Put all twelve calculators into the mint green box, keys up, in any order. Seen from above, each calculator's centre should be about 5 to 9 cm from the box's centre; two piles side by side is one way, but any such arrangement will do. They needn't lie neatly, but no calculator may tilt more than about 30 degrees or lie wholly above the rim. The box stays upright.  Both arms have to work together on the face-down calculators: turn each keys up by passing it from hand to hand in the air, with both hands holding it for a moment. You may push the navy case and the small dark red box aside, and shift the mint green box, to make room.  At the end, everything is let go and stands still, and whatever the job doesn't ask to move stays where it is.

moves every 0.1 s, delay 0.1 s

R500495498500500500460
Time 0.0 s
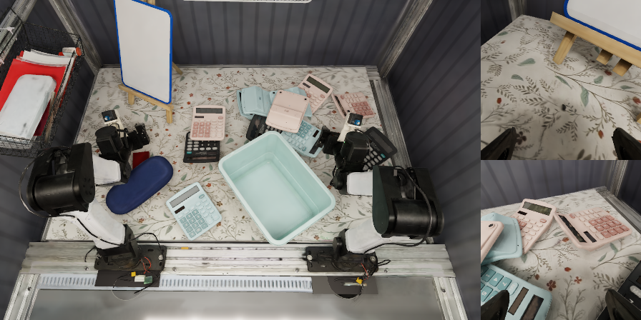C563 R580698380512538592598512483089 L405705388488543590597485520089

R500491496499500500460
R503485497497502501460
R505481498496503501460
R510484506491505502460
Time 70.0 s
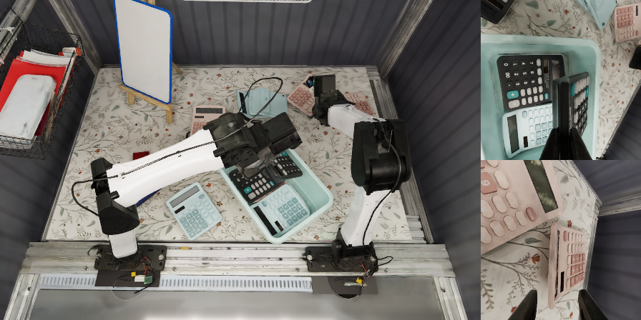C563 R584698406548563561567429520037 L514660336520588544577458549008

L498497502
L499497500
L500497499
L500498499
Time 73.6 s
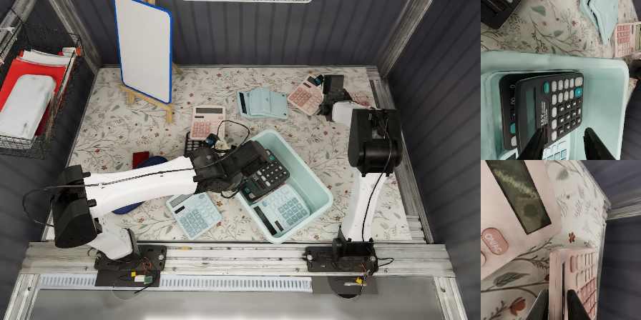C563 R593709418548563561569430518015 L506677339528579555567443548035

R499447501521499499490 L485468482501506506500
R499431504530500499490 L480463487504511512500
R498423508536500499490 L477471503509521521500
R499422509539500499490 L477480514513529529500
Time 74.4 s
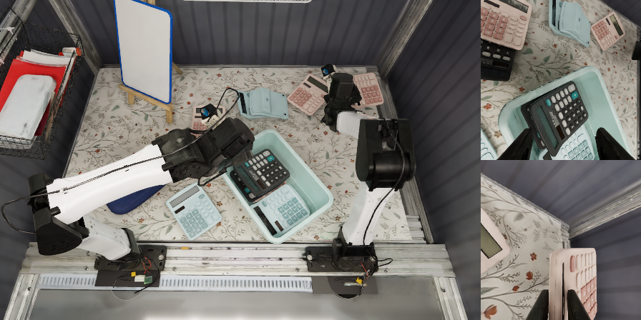C563 R592687417548538579569428493015 L497660343528575560591460509058

R454451445494501501490 L508506561521539540500
R453468433489501502490 L513509569521538540500
R459485425486502502490 L516511578521537541500
R464493422485502502490 L518511583521536541500
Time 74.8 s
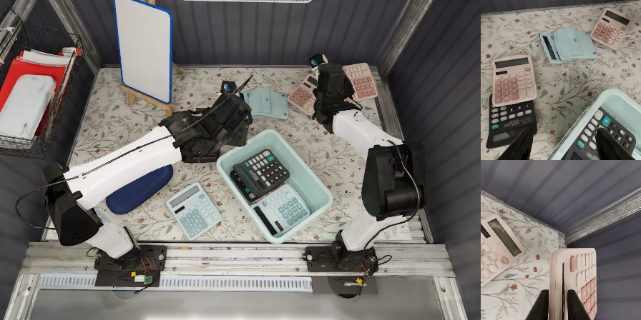C563 R575668404543540581571430496015 L496661363521571568596497473058

R467495420486502502490 L519512584520536541500
R469492419488501503490 L519515584519535542500
R471490418490500504490 L521520574516536542500
R472489418491499505490 L523524565513537542500
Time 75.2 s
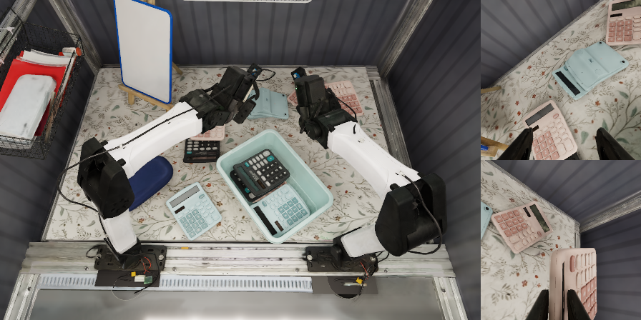C563 R559663383536551578575434508015 L499665389517564575576540449058

R473489420492497506490 L529531544509539541500
R472486422492496508490 L532535529505540540500
R472482425492495509490 L537544510501542538500
R473480426491494509490 L540550499498543536500
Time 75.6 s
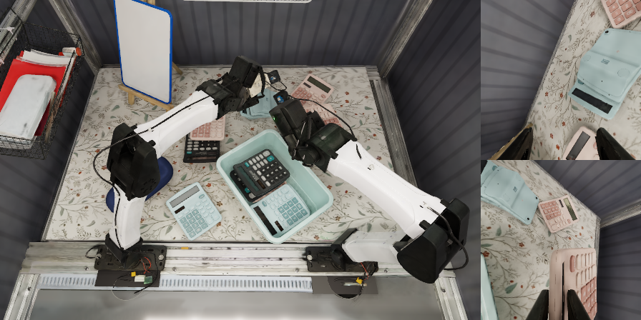C563 R543659359522561576579443523015 L505672404518562576534569436058

R475482426489492507490 L538559490495540532500
R476485425486491506490 L539565484494536527500
R483491429485491504490 L531558487494527518500
R488498434485492501490 L523549492495518511500
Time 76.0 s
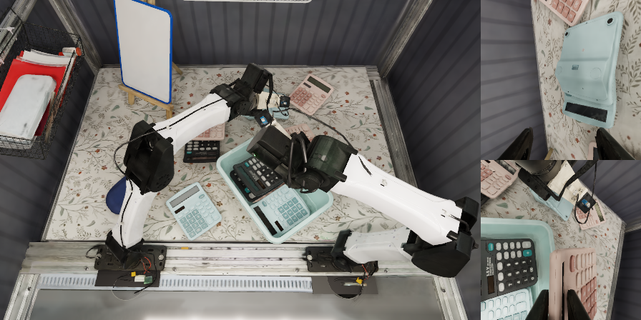C563 R528651337502569572580456540015 L514684403523569569489572431058

R496511448487495497490 L515534496496511505500
R501517458489497495490 L511524498497507502500
R506519474493500495490 L509521498496505501500
R508519485496500496490 L509522498496503501500
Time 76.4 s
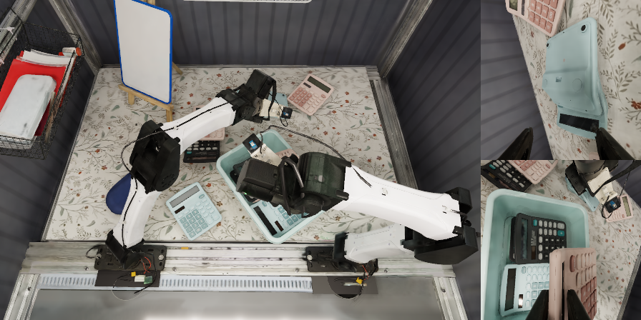C563 R521653321494578562577464552015 L516689402525571566478570433058

R510516493499501496490 L508522497496503500500
R509510496500500496490 L508521498496503500500
R507502497 L507518497496502500500
R507500498 L505512498497502500500
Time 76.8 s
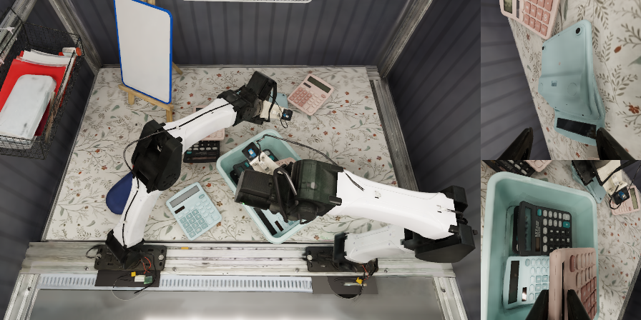C563 R522657318496580560577464553015 L517692402525572564476569432058

R507500498 L504504499
R507500498 L503497499
R507500498 L501495500
R506501500 L500497499
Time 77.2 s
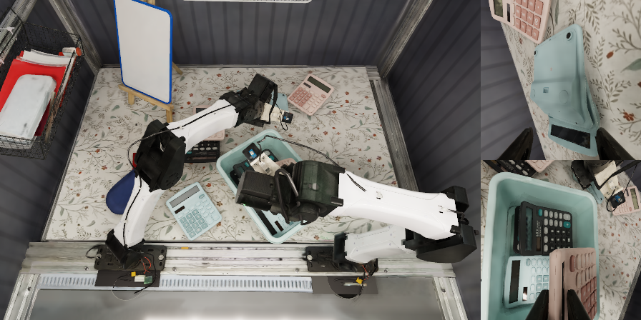C563 R522657318495580560577464553015 L518695401526574562476568431058

R505501501
R504500501
R503499501
R502499502
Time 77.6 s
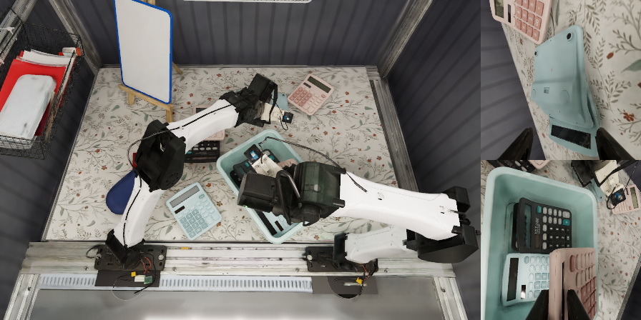C563 R523657317496580560576463554015 L518695401526574562475568431058

R501499502
R500499502
hold
L500498500
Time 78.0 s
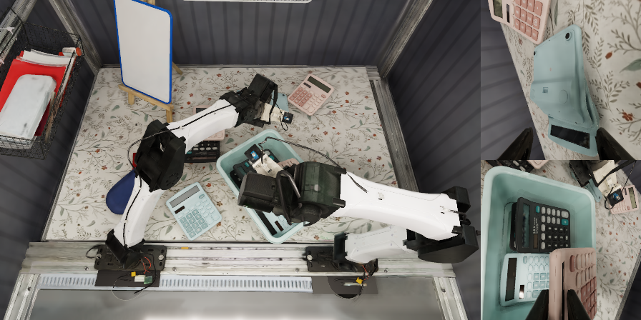C563 R524657317497580560576463553015 L518695401526574562475567430058

L500498500
L500498500
R499506500500501499490 L498493499
R498512500 L496488498501499499500
R498527498499501497490 L484475499501495498500
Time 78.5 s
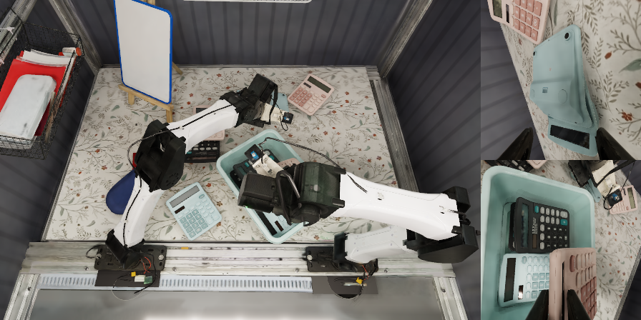C563 R524658318498579561576462553015 L518695401526574562475567430058

R496539497499502498490 L473463500501492497500
R497545494 L453450502502486495500
R497545492499502502490 L437445504502481493500
R495541494500501504490 L422449506503477493500
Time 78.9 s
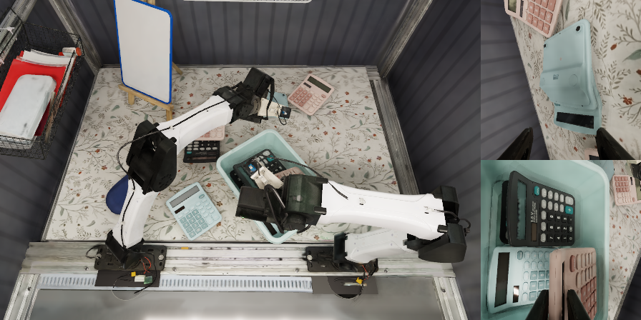C563 R526671316505580560573457553015 L513685400526573564481569430058

R492538498500501505490 L418455505503475493500
R490533500500501506490 L419461499504475492500
R491529500500501506490 L422463494506475492500
R492518500500501505490 L424461488509475491500
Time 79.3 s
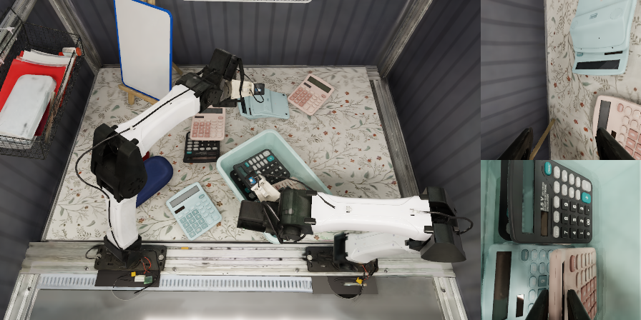C563 R526684315504580559573457553015 L489669402516568571503572431058

R493508500500501504490 L426456486512475489500
R493502500500501503490 L429451482517476488500
R495501500 L431449480520476488500
R497500500500501501529 L433448477522476488500
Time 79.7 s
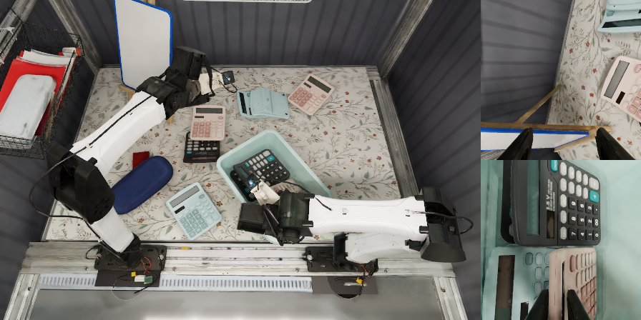C563 R525687315502580560574459552015 L466656396504560580524577441058

R498499500500501501529 L434447477523475487500
R498499499499501501523 L433448479523473486500
R498498499 L431450481523472485500
R498493496 L437457486520473486500
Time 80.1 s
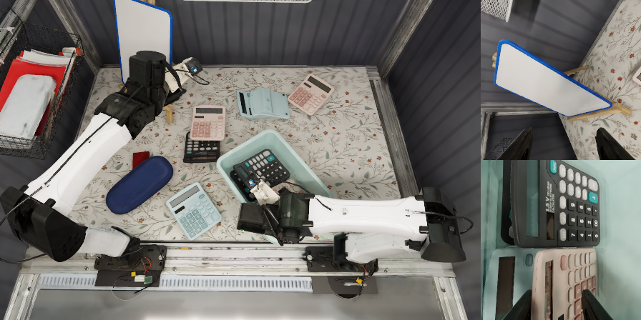C563 R525687316502580560575459552043 L447640388492542590545582466058

R497487492 L443465490516475487500
R497479485 L458477495511481490500
R498473480 L469485497508485492500
R500466480498500500500 L481488498506490495500
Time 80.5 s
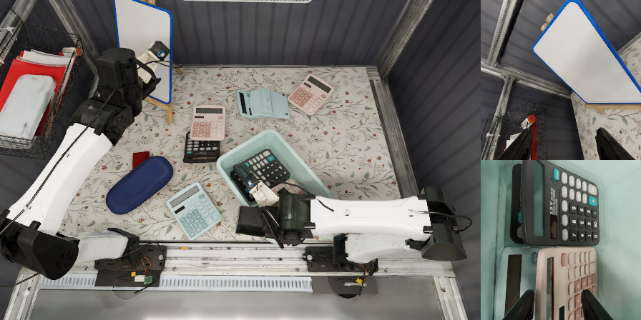C563 R523682312499580561575461553043 L430630386475532591560579489058

R501461482497499499500 L487488498506493496500
R490461490494492500512 L490489499505495497500
R479463496491486502512 L491490499505496498500
R459472502487476503507 L491490499504496498500
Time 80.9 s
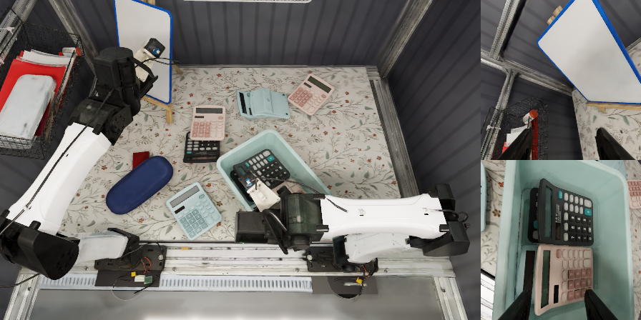C563 R519669309492580560575465556051 L430630386473531591561579491058

R441480504484468504500 L491490499504496498500
R422491503482460504500 L493491499504497498500
R408497501481454506500 L496492499504498499500
R403506502479450506500 L498495500
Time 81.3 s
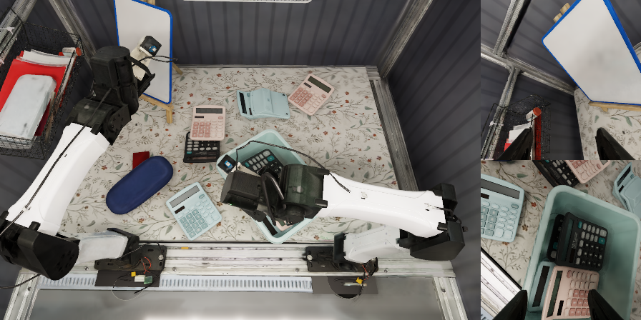C563 R505662315478585547561475575055 L428628386471529591563578495058

R403512504478447506500
R413524509476447505500 L500503501
R424534512473447503500 L501504501
R441543516470450503500 L501505500
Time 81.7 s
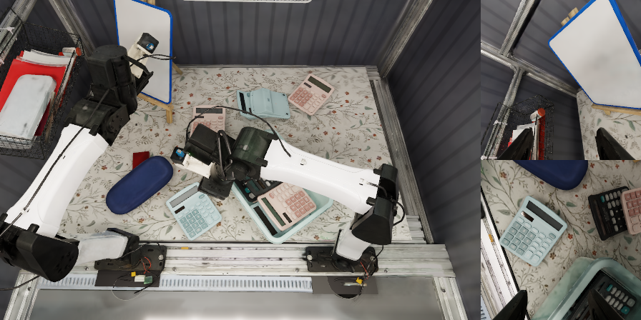C563 R480668324465592517526492596055 L427626386471527592563577498058

R454547516467453503500 L501505500
R471543507468461504500 L501505500
R482536498470469505500 L501505501
R492526486475477505500 L501505501
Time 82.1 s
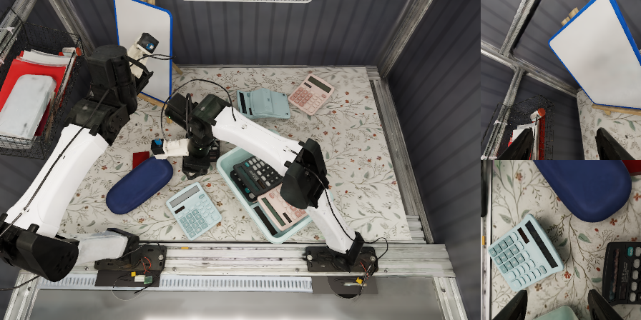C563 R465685339466593483490515598055 L427626386470527592563577498058

R494519482478484506500 L501504500
R496515479482489505500 L501504500
R494514482485493505500 L501503500
R494509485488495505500
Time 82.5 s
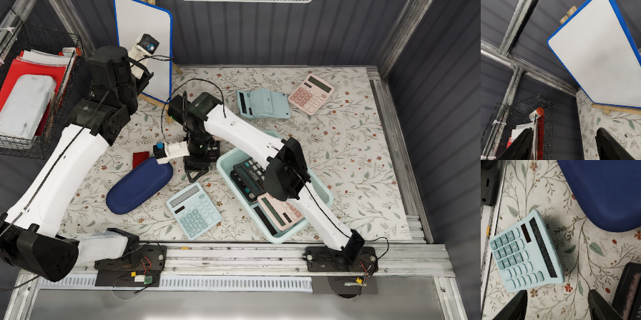C563 R463693338469589467477527593055 L427627386470527591563578497058

R495507487489497504500
R495506488490497503500
R495505489491498503500
R495505490491498503500
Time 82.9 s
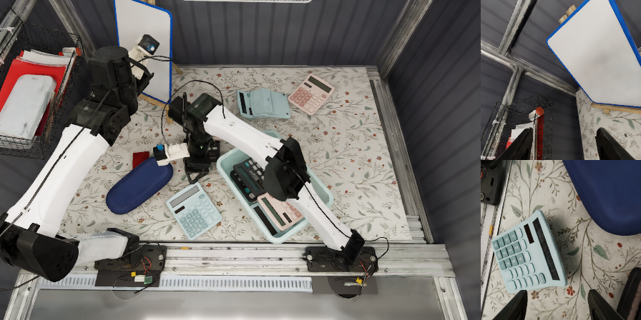C563 R463693338469588465475528593055 L427627386470528591563578497058

R495504490491498503500
R496504491491499503500
R496501492493499503500
R497496494495500503500
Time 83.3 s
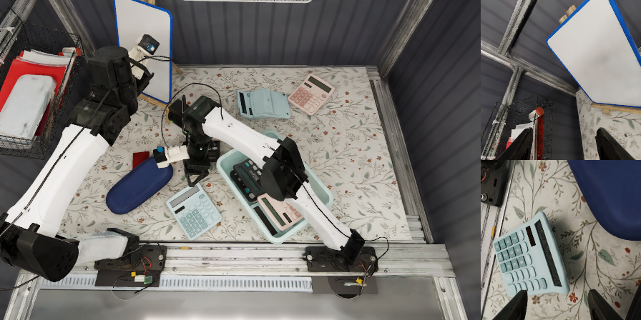C563 R462696336468586459473533590055 L427627386470528591563578497058

R498496495497500502500
R500497497
hold
hold
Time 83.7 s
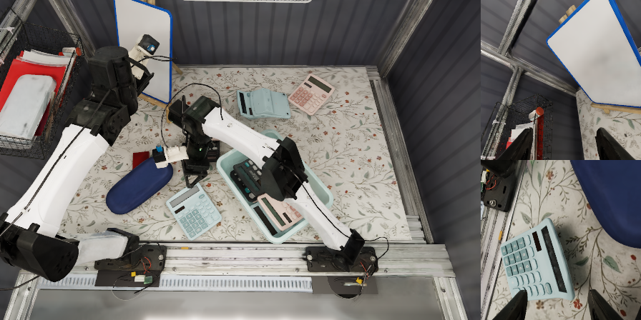C563 R462695335467584457472535589055 L427627386470528591563578497058

hold
R500498501
R500497501
R500497501
